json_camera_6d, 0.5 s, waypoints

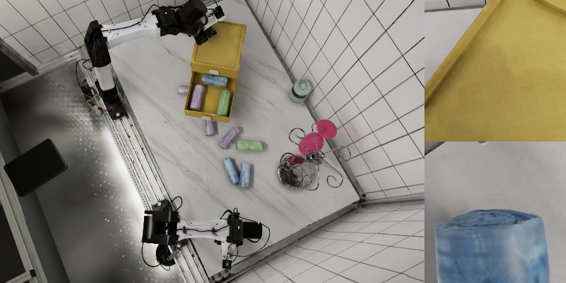R 56 376 1268, -5 47 88, -99 -11 0, 36. L 4 -423 1287, 64 -9 77, 38 90 -21, 0. Camera 1391, 0 -23 -97
{"right": {"position": [0.056, 0.376, 1.268], "rotation": [-0.092, 0.877, -0.472, -0.994, -0.105, -0.001], "gripper": 0.036}, "left": {"position": [0.004, -0.423, 1.287], "rotation": [0.673, -0.423, -0.607, 0.378, 0.902, -0.209], "gripper": 0.000}}

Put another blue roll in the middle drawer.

{"right": {"position": [0.051, 0.269, 1.259], "rotation": [0.420, 0.825, -0.379, -0.900, 0.433, -0.055], "gripper": 0.014}, "left": {"position": [0.001, -0.419, 1.295], "rotation": [0.695, -0.426, -0.580, 0.378, 0.902, -0.211], "gripper": 0.000}}
